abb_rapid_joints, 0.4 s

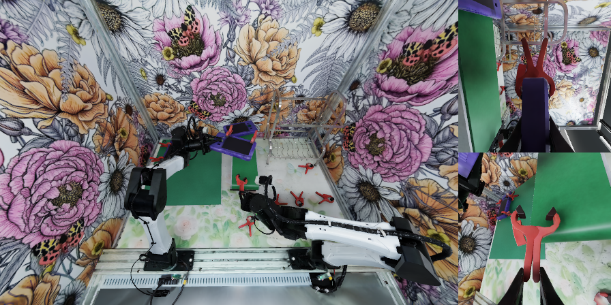R joints 68 72 44 -7 31 66, 216 -6 191, 74 45 -50, 5 -77 -63, 19. L joints -6 111 73 42 72 -93, 452 100 275, 22 -98 1, -1 1 100, 22. Camera -65 58 796, 65 -1 -76, -1 -100 0
T_ROB_R: MoveAbsJ [67.7,71.6,43.8,-7.2,30.6,66.3], vmax, fine, tool0;
T_ROB_R: g_MoveTo 18.7;
T_ROB_L: MoveAbsJ [-5.5,111.2,72.7,42.0,72.1,-93.3], vmax, fine, tool0;
T_ROB_L: g_MoveTo 21.9;

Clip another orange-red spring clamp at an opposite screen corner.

T_ROB_R: MoveAbsJ [71.8,81.8,52.1,8.9,38.1,77.4], vmax, fine, tool0;
T_ROB_R: g_MoveTo 0.4;
T_ROB_L: g_MoveTo 0.0;
